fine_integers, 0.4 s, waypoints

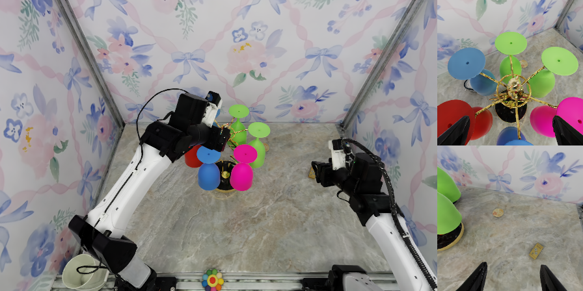R 338 -280 247, 85 18 -49, 20 -98 0, 60. L 382 82 361, 67 -40 -63, -51 -86 1, 93. Camera -110 62 902, 62 1 -78, 1 -100 -1
33832,-27970,24705,-26110,-2615,-15279,6005,38217,8193,36050,25463,-6858,12169,9260

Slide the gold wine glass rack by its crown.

33861,-27977,24631,-26127,-2610,-15248,6004,42696,4722,32567,25198,-6947,12525,5520
